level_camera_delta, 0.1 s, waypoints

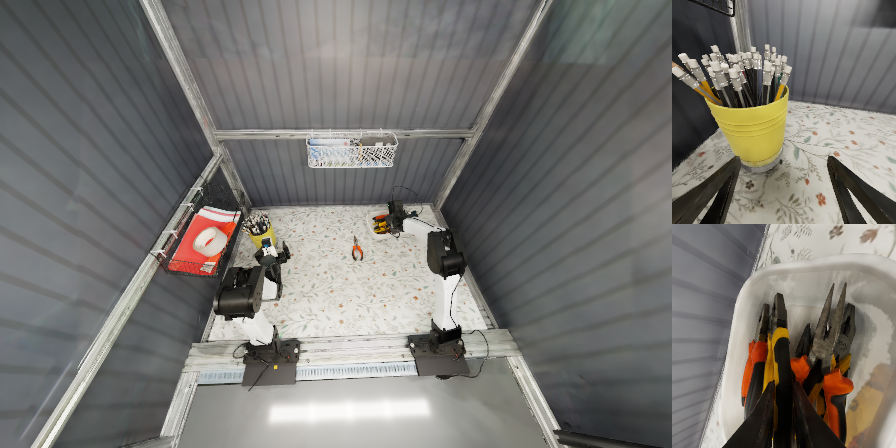R 302 816 687, 15 76 63, 42 53 -74, 17. L -288 766 509, -25 16 96, 97 -4 26, 89. Camera 884, 0 77 64, 100 0 0

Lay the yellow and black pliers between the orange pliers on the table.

R501469507528502498483 L500500500
